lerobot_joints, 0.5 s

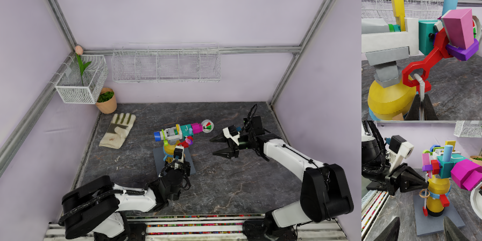R joints 12 86 55 -20 -77 -51, 275 -82 232, -6 98 -17, 100 6 0, 60. L joints -63 83 24 53 -52 -4, 273 54 192, 97 -20 -10, -20 -98 0, 4. Camera -110 67 878, 63 -2 -77, -2 -100 0
{"right_j1.pos": 11.9, "right_j2.pos": 86.3, "right_j3.pos": 55.2, "right_j4.pos": -20.4, "right_j5.pos": -77.2, "right_j6.pos": -51.2, "right_grip.pos": 65, "left_j1.pos": -63.0, "left_j2.pos": 82.9, "left_j3.pos": 24.5, "left_j4.pos": 52.5, "left_j5.pos": -51.8, "left_j6.pos": -3.8, "left_grip.pos": 5}

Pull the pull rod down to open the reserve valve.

{"right_j1.pos": 11.9, "right_j2.pos": 86.3, "right_j3.pos": 55.2, "right_j4.pos": -20.4, "right_j5.pos": -77.2, "right_j6.pos": -51.2, "right_grip.pos": 66, "left_j1.pos": -63.0, "left_j2.pos": 84.0, "left_j3.pos": 24.6, "left_j4.pos": 49.1, "left_j5.pos": -51.4, "left_j6.pos": -3.1, "left_grip.pos": 0}
